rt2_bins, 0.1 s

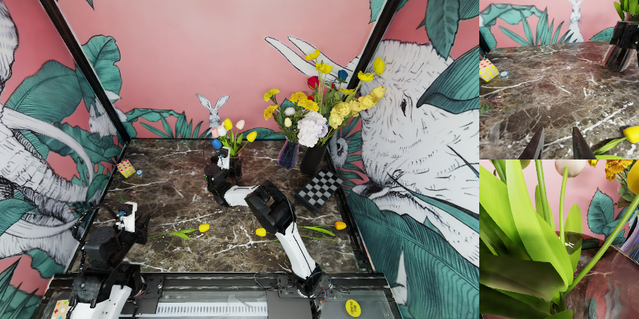R 486 -29 161, 94 -34 -6, -34 -94 2, 93. L 195 273 180, 92 -17 -35, -18 -98 0, 28. Camera -118 -53 882, 63 -2 -77, 0 -100 2

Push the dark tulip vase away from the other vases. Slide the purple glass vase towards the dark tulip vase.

0 128 128 128 128 128 128 0 128 128 128 128 128 128 179
